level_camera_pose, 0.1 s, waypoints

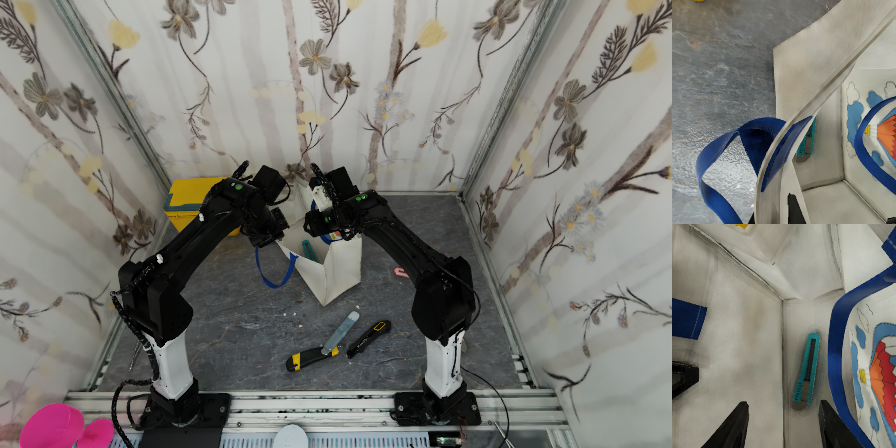R -54 669 539, -52 77 38, 80 28 53, 49. L -158 682 502, 14 96 25, 86 -24 44, 13. Camera 892, 1 78 63, 100 -1 0
R486667385448577538580528553049 L461670376514596525586476544013

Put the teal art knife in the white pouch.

R488662384450578538581526552049 L461670376514596526586475545000
